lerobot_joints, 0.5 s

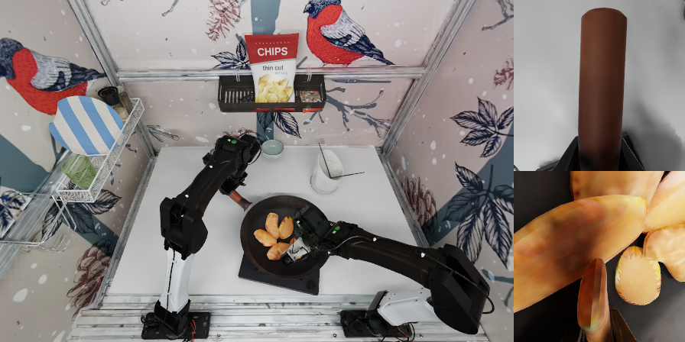R joints 46 79 46 -28 14 -88, 252 -98 85, 48 18 -86, 63 61 48, 22. L joints -28 122 126 -91 -21 -80, 392 162 182, 20 29 -94, 80 -60 -2, 31. Camera -119 51 884, 64 0 -77, -1 -100 -1
{"right_j1.pos": 46.5, "right_j2.pos": 79.1, "right_j3.pos": 46.4, "right_j4.pos": -28.3, "right_j5.pos": 13.5, "right_j6.pos": -88.0, "right_grip.pos": 25, "left_j1.pos": -28.2, "left_j2.pos": 122.1, "left_j3.pos": 126.2, "left_j4.pos": -91.0, "left_j5.pos": -20.6, "left_j6.pos": -80.3, "left_grip.pos": 35}

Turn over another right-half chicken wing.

{"right_j1.pos": 49.6, "right_j2.pos": 76.1, "right_j3.pos": 47.8, "right_j4.pos": -32.4, "right_j5.pos": 14.8, "right_j6.pos": -86.7, "right_grip.pos": 24, "left_j1.pos": -28.2, "left_j2.pos": 122.1, "left_j3.pos": 126.2, "left_j4.pos": -91.0, "left_j5.pos": -20.6, "left_j6.pos": -80.3, "left_grip.pos": 27}
